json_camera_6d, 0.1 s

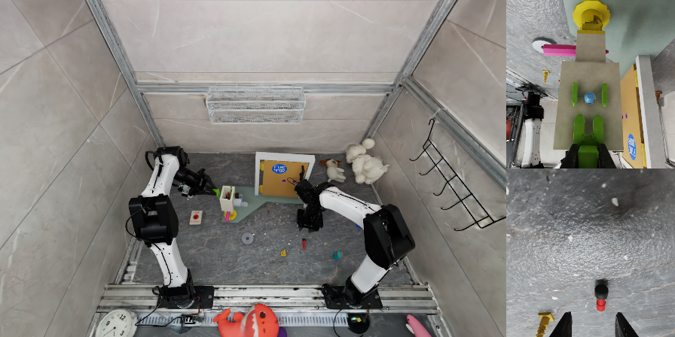R 221 259 874, -7 73 68, 98 17 -9, 36. L -160 92 830, 72 49 49, 8 -76 65, 13. Camera 901, 0 -64 -77
{"right": {"position": [0.221, 0.259, 0.874], "rotation": [0.182, -0.658, 0.731, 0.981, 0.172, -0.088], "gripper": 0.036}, "left": {"position": [-0.160, 0.092, 0.830], "rotation": [-0.692, 0.423, 0.585, 0.081, -0.760, 0.645], "gripper": 0.013}}

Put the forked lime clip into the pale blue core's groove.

{"right": {"position": [0.227, 0.283, 0.876], "rotation": [0.172, -0.610, 0.773, 0.985, 0.131, -0.116], "gripper": 0.036}, "left": {"position": [-0.160, 0.092, 0.830], "rotation": [-0.692, 0.423, 0.585, 0.081, -0.760, 0.645], "gripper": 0.000}}
